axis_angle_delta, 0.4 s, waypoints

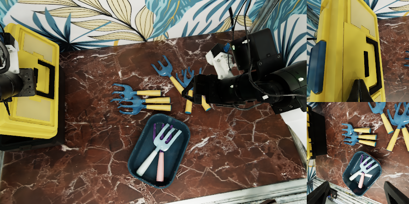R 350 -156 278, 34 46 -82, -1 -87 -49, 88. L 473 314 278, 61 14 -78, -1 -98 -19, 0. Camera 145 1 757, 39 -6 -92, -16 -99 0

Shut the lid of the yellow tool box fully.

right position: 0.0 0.0 0.0; rotation: -0.72 0.69 0.10 0.4; gripper: 8.9
left position: -0.6 0.7 1.1; rotation: 0.09 -0.92 0.38 1.5
